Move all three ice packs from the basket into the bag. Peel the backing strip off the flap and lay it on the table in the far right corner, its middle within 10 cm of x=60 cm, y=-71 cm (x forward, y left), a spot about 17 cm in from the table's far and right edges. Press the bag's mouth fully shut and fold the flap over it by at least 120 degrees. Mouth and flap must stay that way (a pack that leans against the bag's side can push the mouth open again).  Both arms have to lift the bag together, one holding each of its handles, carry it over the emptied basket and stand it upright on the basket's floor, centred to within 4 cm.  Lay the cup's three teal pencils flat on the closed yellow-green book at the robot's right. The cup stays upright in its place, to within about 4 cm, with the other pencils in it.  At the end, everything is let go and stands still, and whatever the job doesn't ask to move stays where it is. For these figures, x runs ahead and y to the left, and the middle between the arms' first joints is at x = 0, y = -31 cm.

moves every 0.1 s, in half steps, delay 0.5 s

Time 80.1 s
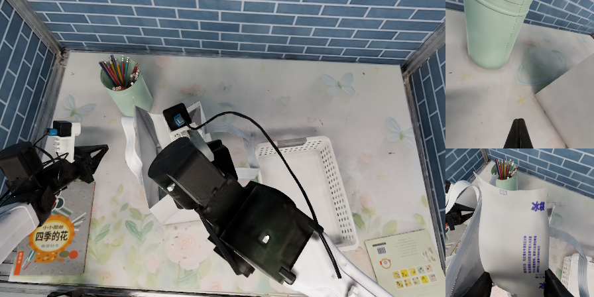C570 R482622290465570563588502547051 L424675312553548570585463462000

R504482498504500506500
R506486496
R506492496
R504504498
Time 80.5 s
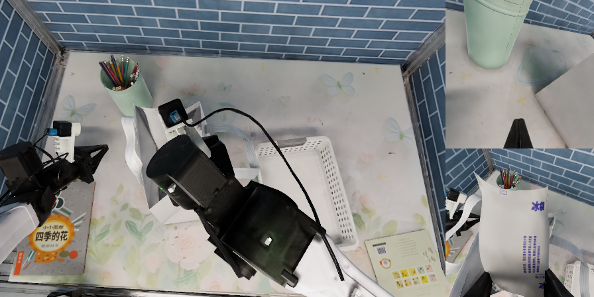C570 R480618291461565565587504549051 L424675312553548570585463462000

R502516500
R500522500496500494500
R498518500496500496500
R498510500
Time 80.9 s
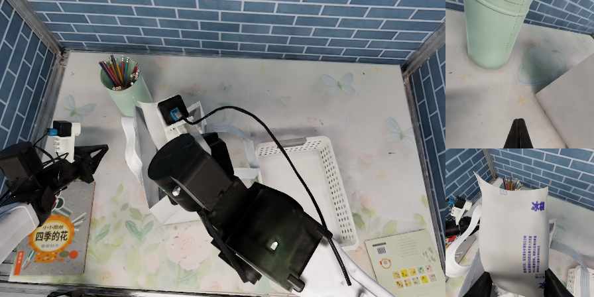C570 R480614291458561567587506549051 L424675312553548570585463462000

R498510500
R498510500
R498510500
R498510500
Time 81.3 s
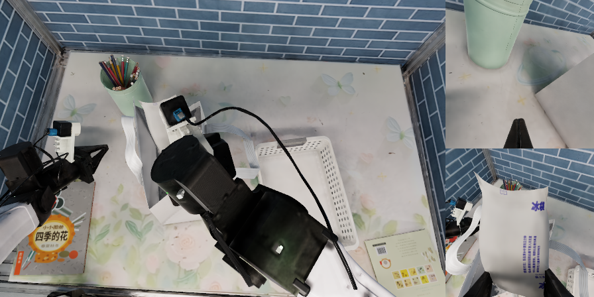C570 R480614291458561567587506549051 L424675312553548570585463462000

R498508500
R498508500
R498506502
R496506502
R496504502
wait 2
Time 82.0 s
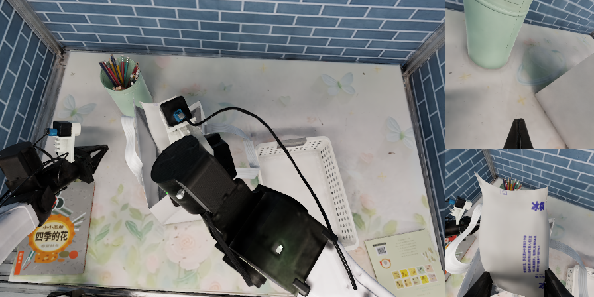C570 R480614290459562567587505549051 L424675312553548570585463462000

R500494500
R500494500
R500494500
R492524498496500500500
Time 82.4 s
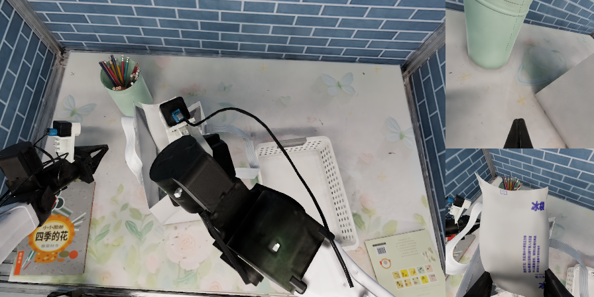C570 R480616291459562567587505549051 L424675312553548570585463462000

R484552499490502501500
R480566499488502501500
R478576499480504499500
R476574501474506499500
R478566501468508498500
R484558497464508498500
R490548493464508498500
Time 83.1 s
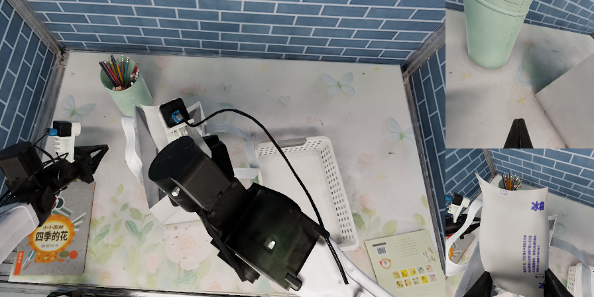C570 R480619291460564565588506548051 L424675312553548570585463462000

R499548490462508498500
R504552492460510498500
R504556492458512498500
R504556492458512500500
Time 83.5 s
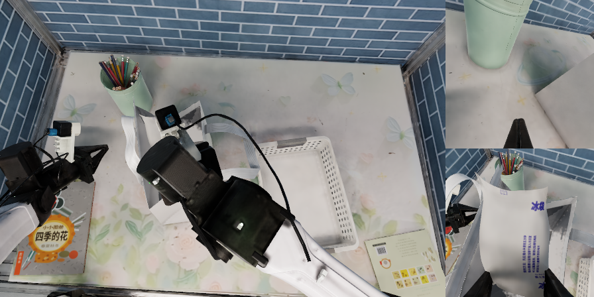C570 R475630291463573558589510545051 L424675312553548570585463462000

R503554490458512502500
R503552488458514504500
R501550490460514504500
R499550490460514506500
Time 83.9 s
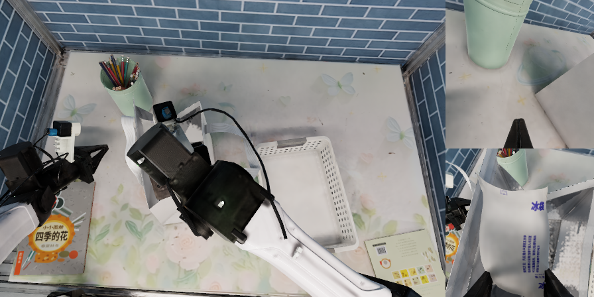C570 R473635291464581547590518539051 L424675312553548570585463462000

R499550490458514504500
R501548490458514504500
R501544488460516504500
R507544484460518502500
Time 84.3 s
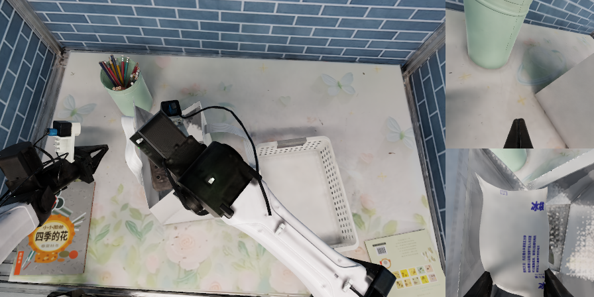C570 R472642291464587534592527529051 L424675312553548570585463462000

R507542482460520502500
R505540482462522502504
R509548481460522498504
R509564479456520496500
